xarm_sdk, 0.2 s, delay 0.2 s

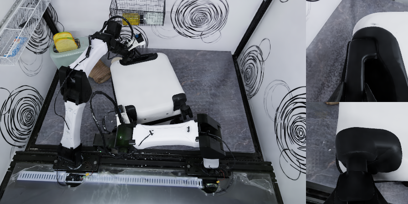R 124 59 182, 70 8 -71, 27 -95 16, 43. L 514 44 195, 24 -72 -65, -95 -32 1, 29. Camera -176 -43 894, 51 0 -86, 3 -100 2
right.set_servo_cartesian([123.8, 58.8, 181.6, 167.2, -43.3, 24.5])
right.set_gripper_position(397)
left.set_servo_cartesian([513.8, 44.4, 194.7, 179.5, -49.5, -71.1])
left.set_gripper_position(269)

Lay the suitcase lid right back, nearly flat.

right.set_servo_cartesian([129.6, 92.8, 181.9, 178.9, -49.4, 10.4])
right.set_gripper_position(333)
left.set_servo_cartesian([509.2, 29.0, 197.5, 178.5, -49.8, -71.0])
left.set_gripper_position(211)
